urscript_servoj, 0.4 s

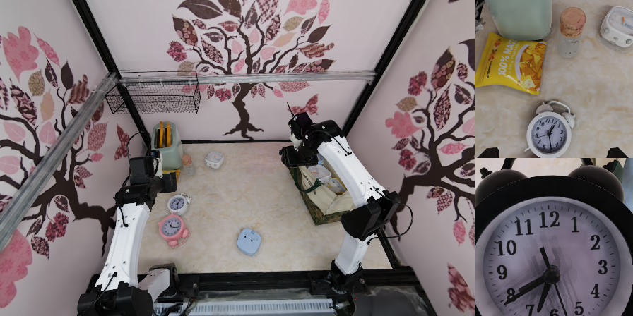R joints 22 106 119 -86 6 17, 369 -177 268, 30 1 -95, 6 -100 1, 65. L joints 7 65 63 -45 2 2, 317 333 250, 69 4 -72, 6 -100 0, 70. Camera -116 60 891, 64 -1 -77, -2 -100 -1
servoj([0.3790, 1.8555, 2.0687, -1.4992, 0.1127, 0.3015]) # right
rq_move(71) # right
servoj([0.1270, 1.1287, 1.0918, -0.7800, 0.0405, 0.0309]) # left
rq_move(58) # left

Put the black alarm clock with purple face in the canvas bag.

servoj([0.1751, 1.7522, 2.0397, -1.5278, -0.0234, 0.0283]) # right
rq_move(143) # right
rq_move(57) # left
